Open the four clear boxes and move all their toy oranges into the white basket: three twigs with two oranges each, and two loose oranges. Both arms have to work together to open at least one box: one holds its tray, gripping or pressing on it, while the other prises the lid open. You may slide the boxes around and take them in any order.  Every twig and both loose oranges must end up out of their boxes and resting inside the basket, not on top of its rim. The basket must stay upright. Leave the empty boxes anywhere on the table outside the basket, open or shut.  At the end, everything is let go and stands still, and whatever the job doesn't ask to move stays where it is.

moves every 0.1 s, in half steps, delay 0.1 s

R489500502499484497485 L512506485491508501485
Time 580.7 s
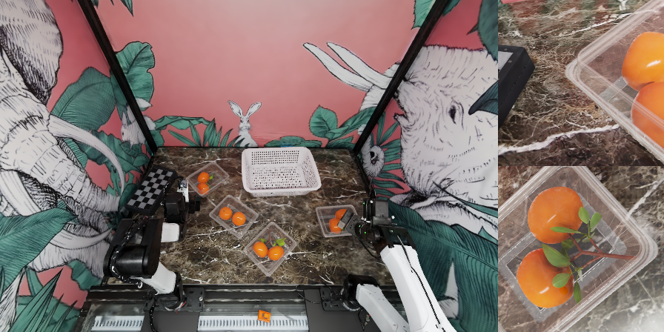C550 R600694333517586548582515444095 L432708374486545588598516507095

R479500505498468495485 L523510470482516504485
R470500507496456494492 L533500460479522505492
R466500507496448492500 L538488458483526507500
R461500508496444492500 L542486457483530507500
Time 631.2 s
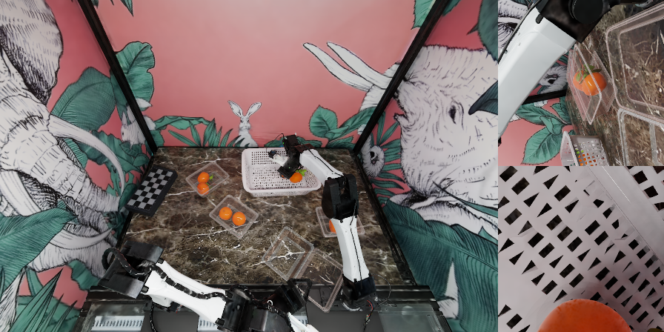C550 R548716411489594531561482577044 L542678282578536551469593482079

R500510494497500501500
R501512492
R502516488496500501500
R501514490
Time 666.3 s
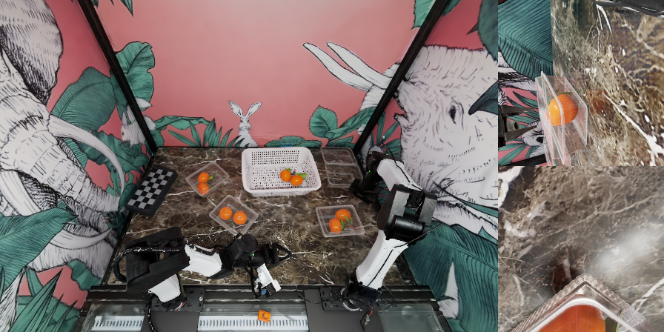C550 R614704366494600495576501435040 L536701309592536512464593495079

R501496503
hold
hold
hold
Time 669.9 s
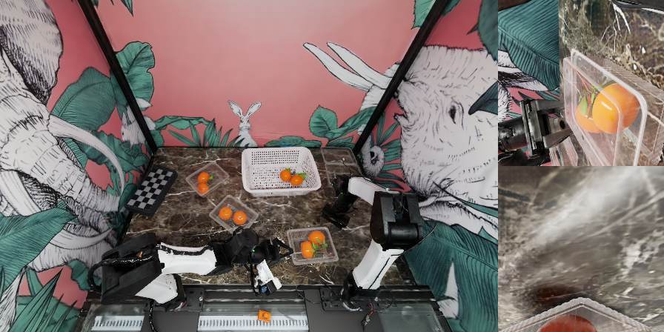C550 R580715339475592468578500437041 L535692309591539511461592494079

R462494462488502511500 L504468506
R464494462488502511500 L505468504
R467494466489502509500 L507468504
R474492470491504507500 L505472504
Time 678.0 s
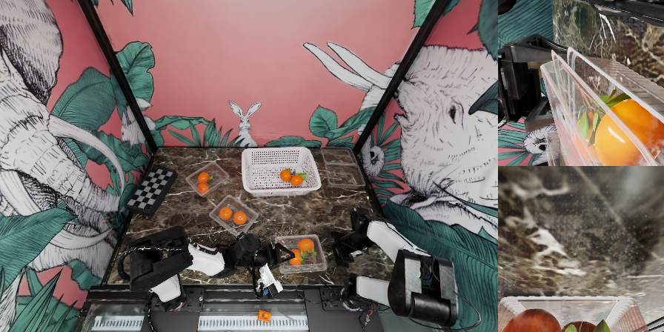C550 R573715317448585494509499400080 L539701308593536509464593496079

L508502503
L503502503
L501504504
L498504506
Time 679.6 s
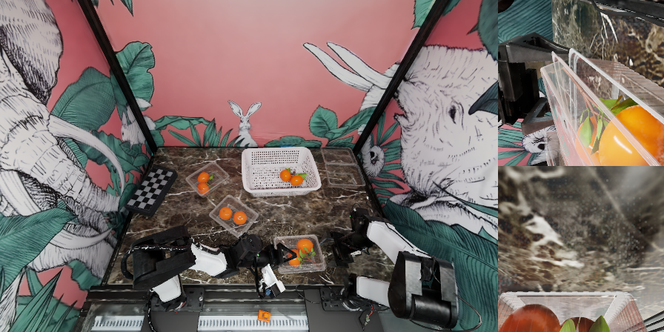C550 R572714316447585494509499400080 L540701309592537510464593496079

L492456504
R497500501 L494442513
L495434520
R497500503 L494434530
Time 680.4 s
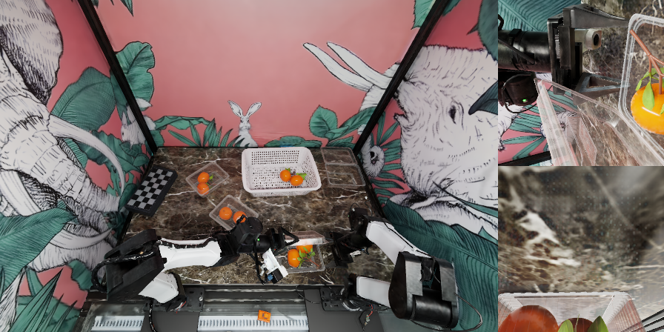C550 R572714316448585493509498400080 L539683318593534513466594494079

R496500492500498500500 L485462556501510504500
R503484480493494502500 L486472559501510504500
R509470467489492502500 L489488557501512504500
R522444472489492502500 L490508547498512506500
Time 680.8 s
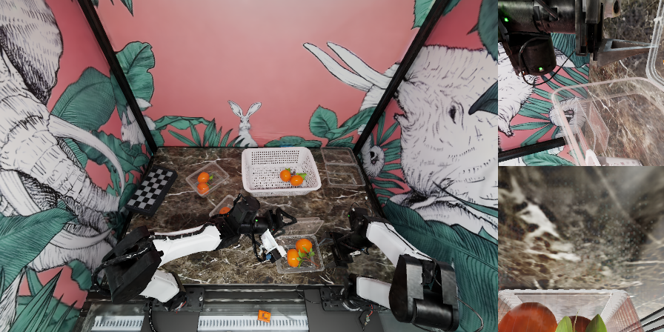C550 R572713315448585493510498401080 L538676330593533514467594495079

R531426479492492504500 L491514537498512506500
R529428483492492504500 L493508525499510504500
R525434483496492501500 L494504523499510502500
R524440487498492499500 L493504525500508500500
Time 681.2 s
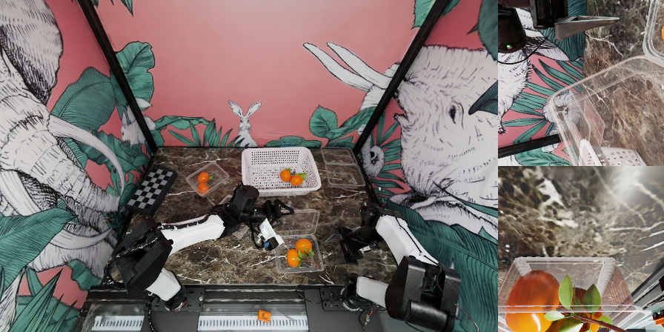C550 R577703316448585492510498401080 L537677338593536513465593494079

R522446493503490497500 L493506519500508500500
R518452496506488494500 L495506509500508500500
R511462493506486494500 L476500496502508501500
R506470494507486492500 L455494491502506501500
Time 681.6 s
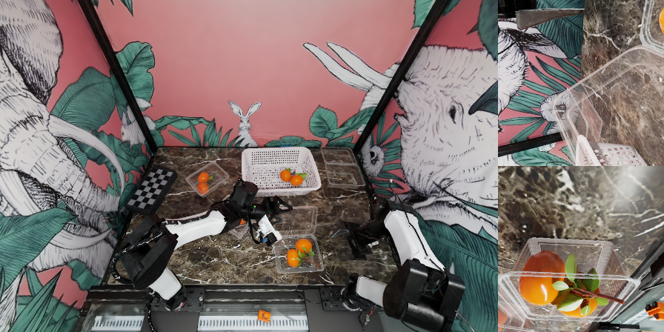C550 R580695317450587494514501401080 L536679341593536512465593494079

R503478492507484492500 L432494489
R500482494508484490500 L418496480500506500500
R495484496511478487500 L419498472494500498500
R492486499514474484500 L423504467486492497500
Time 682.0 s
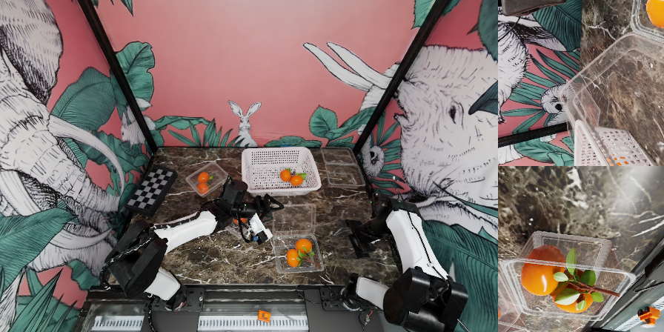C550 R580691317455589495520505402080 L527677342592535514465594494079

R489490501517474482500 L436506463478482497500
R489492501517474482500 L447504469470474494500
R490496505519478483500 L462506476467466493500
R490498509518480485500 L467510484464460494500
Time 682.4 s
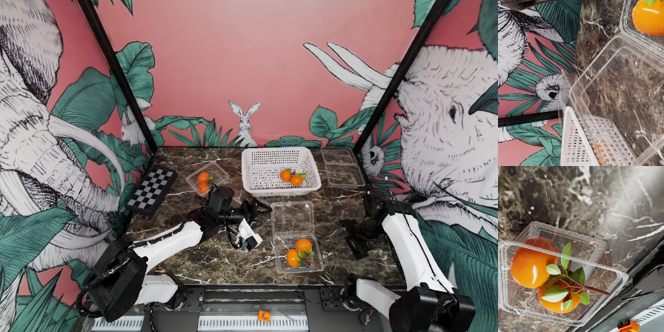C550 R577690315463593496536510407080 L517678337592535519469593483079

R492500512518482485500 L474510489465458492500
R492502512518482485500 L478506490465456490500
R492504512518482485500 L479508493466454488500
R492504512518482485500 L480508495466452488500
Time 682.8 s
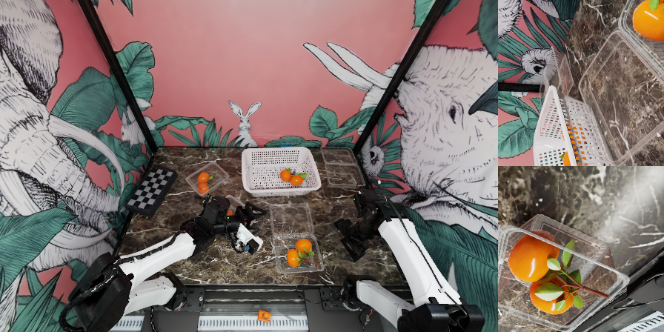C550 R574689315469595499549515414080 L514679333588536531476590462079

R492506510518482485500 L480510497466452488500
R490508509517482487500 L479510499469450487500
R490510509515484486500 L477512500469450487500
R490512509515484486500 L475514500469450487500
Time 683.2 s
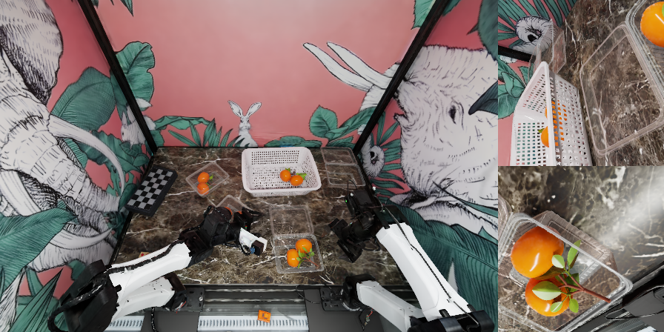C550 R572689314474597503560519422080 L513681330583537542490583445079

R490512509516484484500 L474514502467448486500
R490512509518484485500 L473518499467448486500
R490510511520484486500 L469522498467448486500
R491510514519484488500 L467524497467448486500
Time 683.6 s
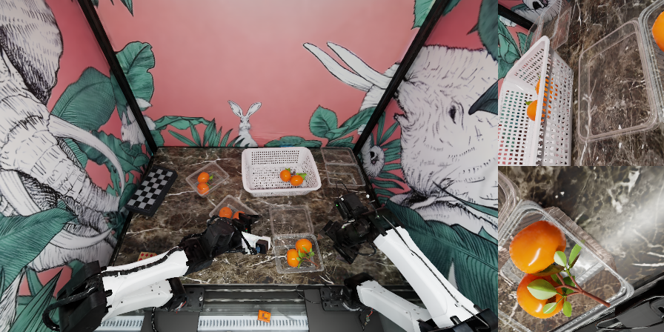C550 R569690313480598507570519431080 L512682327576539553509574433079

R490510516519484488500 L465526496469446487500
R490510516519484488500 L467524497469446487500
R488510515520484486500 L465526496471446486500
R487508514520484486500 L464524500471446486500
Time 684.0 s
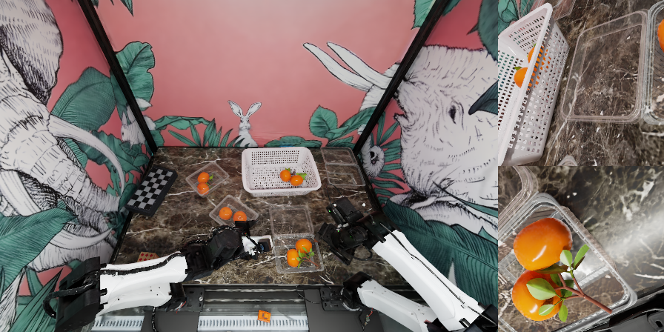C550 R567691313484598512578520441080 L510685324566543562528562427079

R486510516520484486500 L465522498472446484500
R488510517521484488500 L465522498472446484500
R487510519521484488500 L469514498474446483500
R485510518521482488500 L472510497477444481500
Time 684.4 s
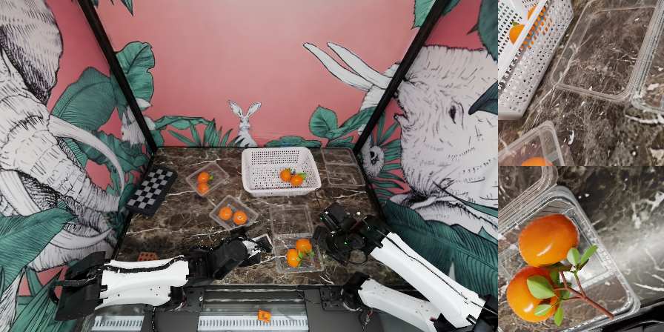C550 R564692312488598517586519453080 L508689320555549568548549427079

R481508519521482488500 L470510496477444481500
R481510519522482486500 L466514495477444481500
R480512521522482486500 L463516496479444482500
R480512523524482487500 L462518493481444483500
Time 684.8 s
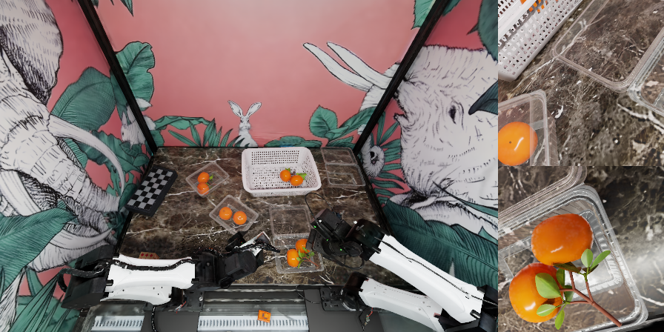C550 R561692312490597524592518466080 L506691317543553573568534435079

R478514522522482486500 L463518491481444483500
R475512523524480487500 L461518491483444481500
R475512523523480489500 L461516491483444481500
R475514523523480489500 L459518490485444482500
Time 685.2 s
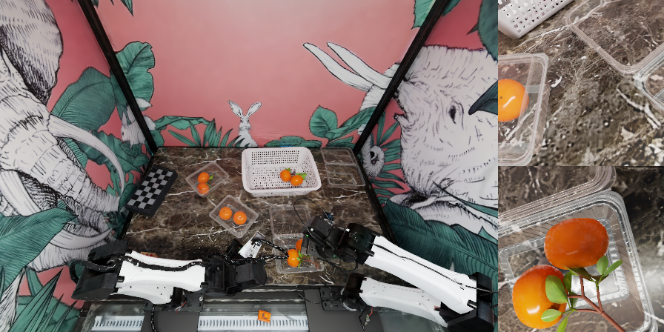C550 R558694312493595530597514478080 L505695313531559575584519450079

R476516521524480487500 L458516488487444483500
R472514520524478487500 L457516485487446483500
R472516520524478487500 L457516485488446485500
R472516520523480489500 L456514487490448486500
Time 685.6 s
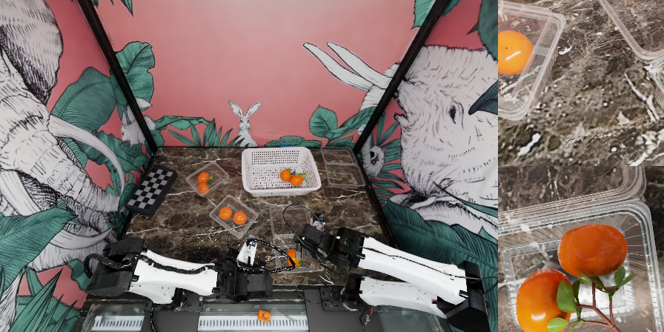C550 R554697312495593537599509491080 L504698309520564574595505470079

R480512521520486492500 L460508495496460494500
R483512519517488493500 L460506495497464497500
R483512518517488493500 L462504493496468499500
R485516514515488493500 L467504491496470499500
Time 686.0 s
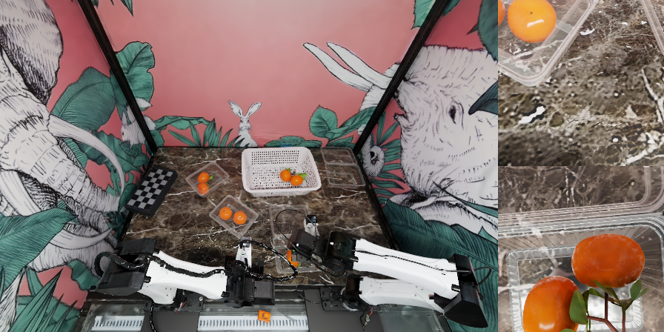C550 R552699313496591542600505499080 L502701306511567573599494490079

R487512513513490494500 L468504493497478503500
R492512512510492495500 L468504495496480505500
R493514508509492493500 L468504493496482505500
R494520504507492492500 L469504491496482505500
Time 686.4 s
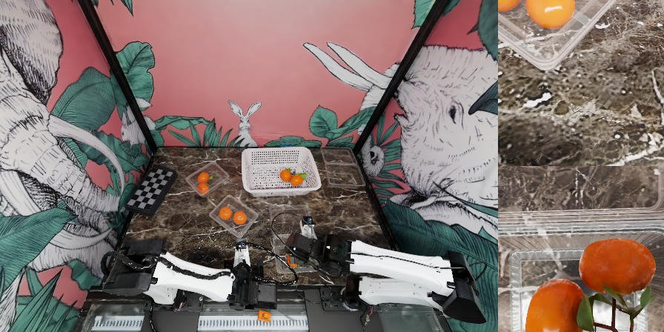C550 R550700313495590544600503505080 L501701305506569572599488502079

R494518504507494492500 L471504492497484508500
R497512508508496494500 L472502497499490510500
R497506509508498496500 L472500501500494513500
R498504512507498498500 L473498504502498513500
